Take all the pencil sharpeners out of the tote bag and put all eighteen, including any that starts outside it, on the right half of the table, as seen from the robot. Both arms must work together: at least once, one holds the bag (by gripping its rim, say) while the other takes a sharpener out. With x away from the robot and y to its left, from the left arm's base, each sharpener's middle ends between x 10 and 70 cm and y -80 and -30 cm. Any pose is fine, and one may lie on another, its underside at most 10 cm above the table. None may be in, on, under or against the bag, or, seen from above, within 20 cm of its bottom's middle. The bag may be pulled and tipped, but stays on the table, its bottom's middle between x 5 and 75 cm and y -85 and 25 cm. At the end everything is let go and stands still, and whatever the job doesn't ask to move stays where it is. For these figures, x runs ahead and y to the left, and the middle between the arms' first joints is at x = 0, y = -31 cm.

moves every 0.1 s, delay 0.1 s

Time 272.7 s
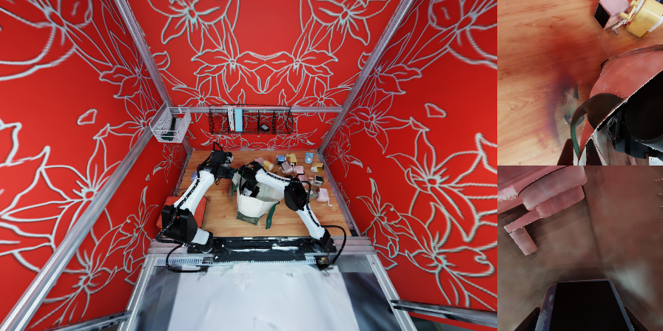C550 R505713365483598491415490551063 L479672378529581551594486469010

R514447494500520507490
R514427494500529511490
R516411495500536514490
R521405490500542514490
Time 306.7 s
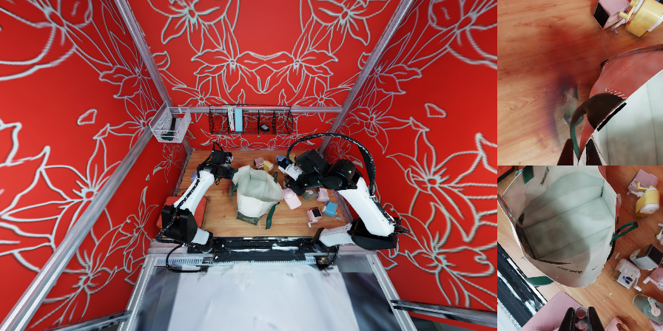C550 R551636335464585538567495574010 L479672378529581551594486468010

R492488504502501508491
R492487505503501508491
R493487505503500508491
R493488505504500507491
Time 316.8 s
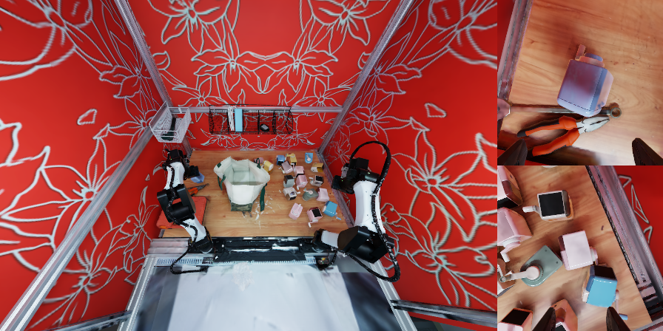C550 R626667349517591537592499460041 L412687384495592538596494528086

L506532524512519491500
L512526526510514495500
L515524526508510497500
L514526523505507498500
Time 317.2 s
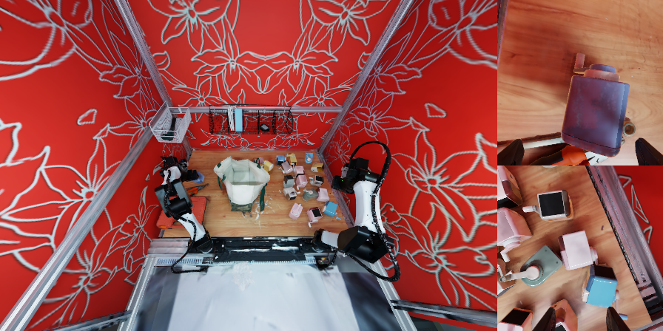C550 R626667349517591537592499460041 L407700390510588546597482514091

L513529522503506498500
L512521514503505498500
L510512508502504498500
L510503503503503498500
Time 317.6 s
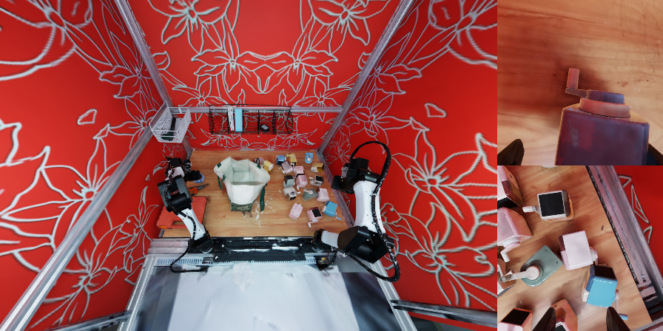C550 R626667349517591537592499460041 L409707395511587547598482510091

L509501502502503498500
L510502501501503498500
L510502500501503498500
L509503499501502498500
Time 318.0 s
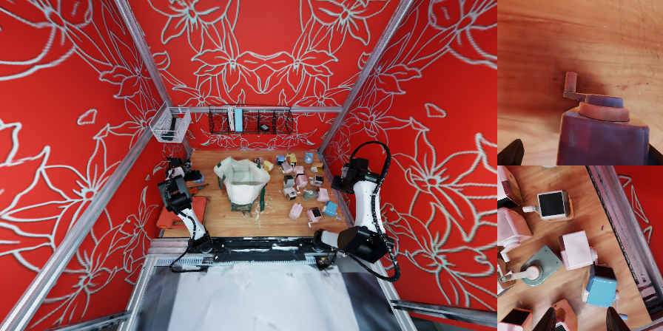C550 R626667349517591537592499460041 L409708396511587549598482509091

L507502499
L504499500
L501496501
L500496501
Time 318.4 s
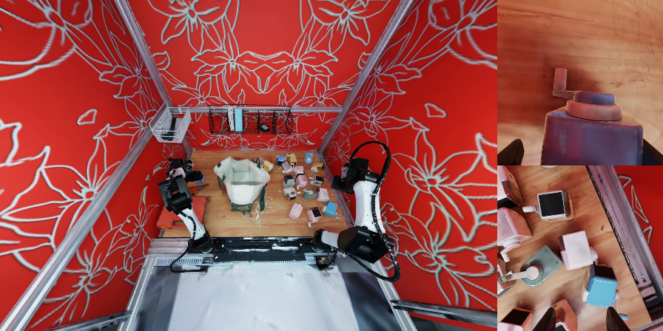C550 R626667349517591537592499460041 L411709396514586548598480508091

L500497500
L500497500
L500497500
L500497500
L500497500
L499497500
L499498500
L499498500
L499498500
L499498500
hold
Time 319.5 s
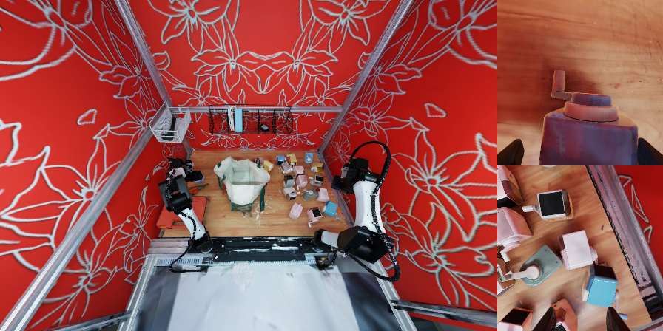C550 R626667349517591537592499460041 L411708396514586549598480507091

hold
hold
hold
L500500499499500500460
L500500499499500500460
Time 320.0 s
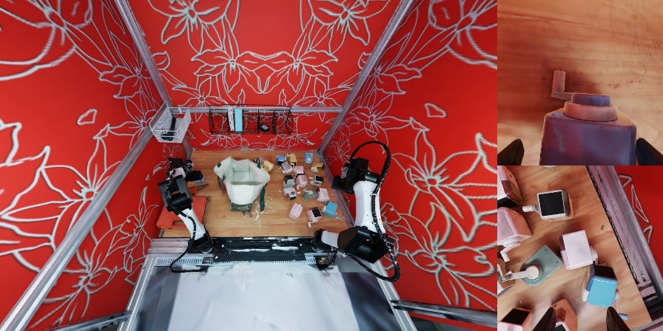C550 R626667349517591537592499460041 L411708396514586549598480507082

L500500500499500500460
L499500500500500500460
L499500500500500500460
L499500500500500500460
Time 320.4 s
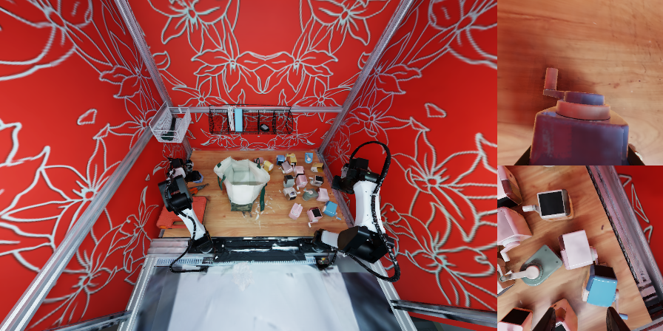C550 R626667349517591537592499460041 L411708396514586549598480507059

L501487498499496503490
L504474496498493506490
L506458494498489509490
L506445495500487511490
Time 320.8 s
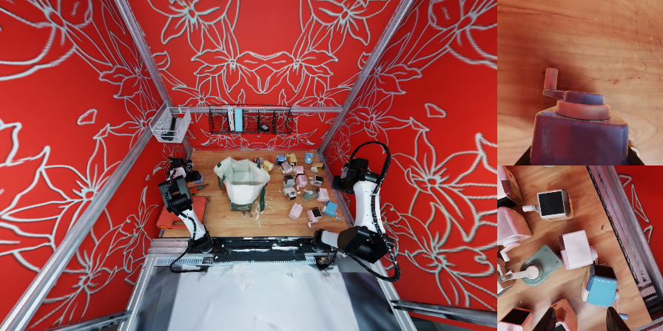C550 R626667349517591537592499460041 L412706394511588546598482511058

L503439496501486512490
L500440494501485511490
L500439490500487510490
L501438486499488508490
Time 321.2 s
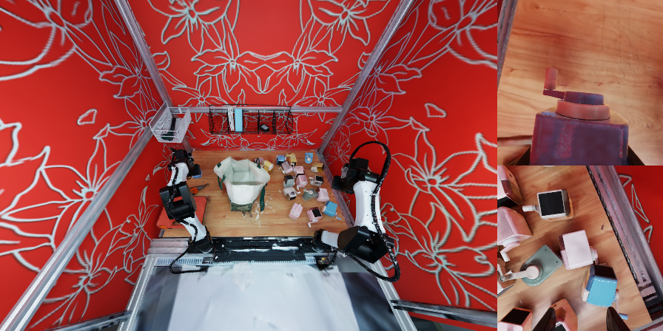C550 R626667349517591537592499460041 L416690394498588548598492519058

L503430483500492506490
L504424480501494505490
L509422477502498503490
L515424476501500502490
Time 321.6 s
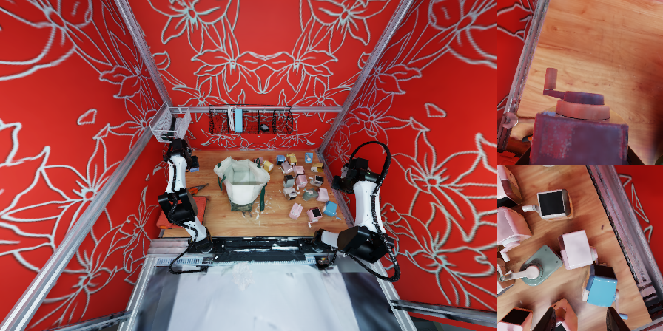C550 R626667349517591537592499460041 L417668391489587549597497526058

L532435477500506501490
L545446480498511501490
L562473487496516500490
L569493493494519500490
